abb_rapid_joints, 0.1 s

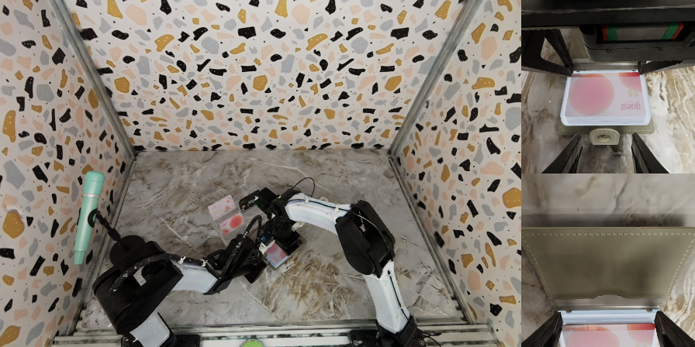R joints 42 126 92 -57 -1 92, 301 -34 21, 0 -1 -100, -77 -64 1, 85. L joints -46 93 28 21 3 2, 243 33 33, 46 -56 -69, -77 -64 0, 44. Camera -129 60 893, 65 -3 -76, -3 -100 2
T_ROB_R: MoveAbsJ [42.5,126.2,92.0,-57.2,-0.8,92.4], vmax, fine, tool0;
T_ROB_R: g_MoveTo 84.5;
T_ROB_L: MoveAbsJ [-46.4,93.3,28.2,21.0,2.6,2.2], vmax, fine, tool0;
T_ROB_L: g_MoveTo 43.7;

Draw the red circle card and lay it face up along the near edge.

T_ROB_R: MoveAbsJ [40.8,126.3,92.6,-57.8,-3.9,90.7], vmax, fine, tool0;
T_ROB_R: g_MoveTo 83.5;
T_ROB_L: g_MoveTo 44.6;
